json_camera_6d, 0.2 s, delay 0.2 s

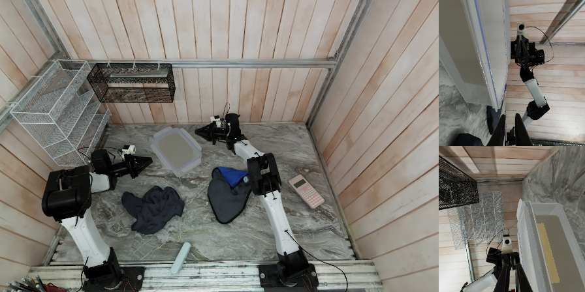R -104 -68 1042, -97 -9 22, 10 68 73, 5. L -305 63 944, 90 -28 34, 7 -66 -74, 11. Camera 890, 0 -63 -78
{"right": {"position": [-0.104, -0.068, 1.042], "rotation": [0.214, -0.726, 0.653, 0.096, 0.681, 0.726], "gripper": 0.005}, "left": {"position": [-0.305, 0.063, 0.944], "rotation": [-0.438, -0.692, 0.574, 0.073, -0.663, -0.745], "gripper": 0.011}}

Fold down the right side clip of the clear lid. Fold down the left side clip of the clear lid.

{"right": {"position": [-0.113, -0.057, 1.041], "rotation": [0.208, -0.741, 0.638, 0.088, 0.664, 0.743], "gripper": 0.005}, "left": {"position": [-0.285, 0.045, 0.951], "rotation": [-0.435, -0.690, 0.579, 0.073, -0.668, -0.741], "gripper": 0.005}}
